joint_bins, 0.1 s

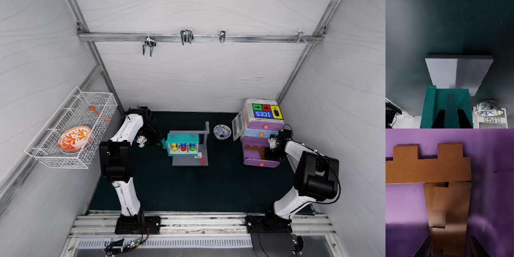R joints -18 97 58 -33 -4 -9, 340 -402 49, 30 -3 -95, -15 -99 -1, 39. L joints -2 111 97 -76 25 -92, 364 227 144, -2 -42 -91, 100 0 -2, 10. Camera -125 64 865, 64 -2 -76, -1 -100 1

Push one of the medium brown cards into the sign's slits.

129 130 129 128 129 131 112 128 128 128 128 128 128 0
